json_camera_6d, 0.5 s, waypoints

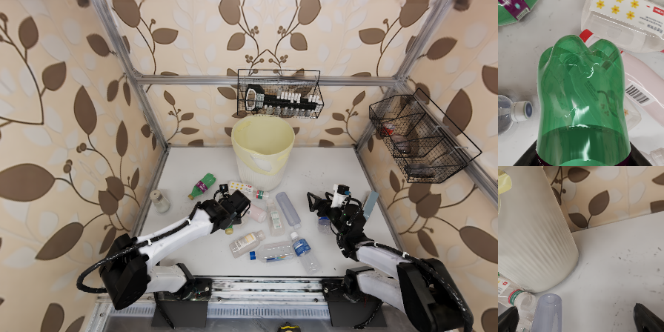R 290 120 852, -32 -60 74, 90 7 44, 94. L -86 193 818, -5 15 99, 99 -10 6, 58. Camera 883, 0 -63 -77
{"right": {"position": [0.290, 0.120, 0.852], "rotation": [0.310, -0.801, -0.513, 0.897, 0.067, 0.438], "gripper": 0.094}, "left": {"position": [-0.086, 0.193, 0.818], "rotation": [-0.105, -0.983, 0.149, 0.993, -0.096, 0.062], "gripper": 0.058}}

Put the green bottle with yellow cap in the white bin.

{"right": {"position": [0.150, 0.130, 0.753], "rotation": [0.500, -0.782, 0.373, 0.227, 0.534, 0.814], "gripper": 0.094}, "left": {"position": [0.014, 0.148, 0.770], "rotation": [0.709, -0.698, -0.101, 0.603, 0.675, -0.425], "gripper": 0.030}}
